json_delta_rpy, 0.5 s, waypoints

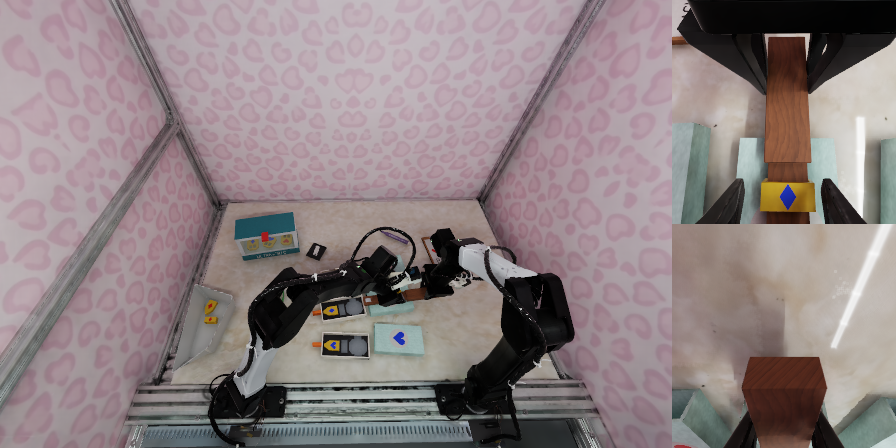R 292 -227 50, -2 21 -98, -99 -12 0, 34. L 285 -139 60, 9 -67 -74, -99 -12 0, 52. Camera -112 66 893, 64 0 -77, -1 -100 0

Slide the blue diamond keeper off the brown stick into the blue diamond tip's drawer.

{"right": {"position": {"x": -0.2, "y": 0.0, "z": 0.0}, "grip": 0.00}, "left": {"position": {"x": -3.3, "y": 3.1, "z": -6.8}, "rotation": {"roll": 0.7, "pitch": 0.7, "yaw": 0.1}, "grip": 0.58}}
